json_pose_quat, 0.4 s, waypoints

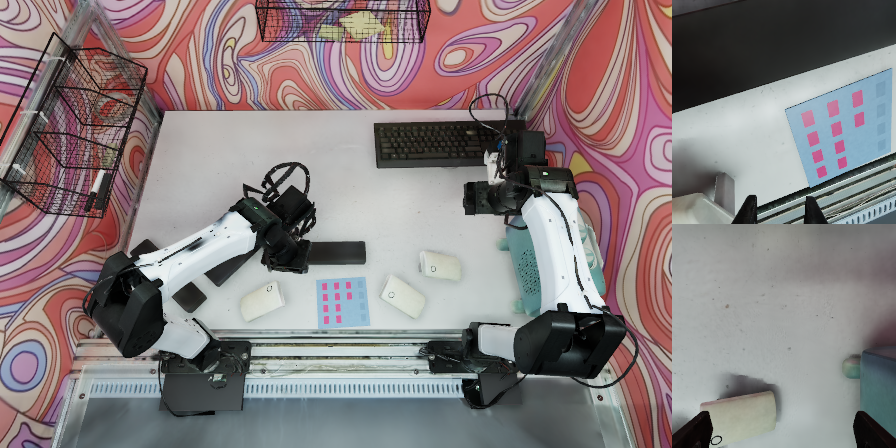R 293 -321 209, 40 0 -92, 0 -100 0, 80. L 183 91 105, -3 -26 -97, -21 -94 26, 25. Camera -142 -2 945, 46 1 -89, 0 -100 -1
{"right": {"position": [0.293, -0.321, 0.209], "rotation": [0.000, -0.979, -0.001, -0.205], "gripper": 0.080}, "left": {"position": [0.183, 0.091, 0.105], "rotation": [0.130, 0.986, -0.108, -0.002], "gripper": 0.025}}

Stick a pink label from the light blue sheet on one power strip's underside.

{"left": {"position": [0.139, 0.052, 0.067], "rotation": [0.032, 0.999, 0.014, -0.012], "gripper": 0.024}}
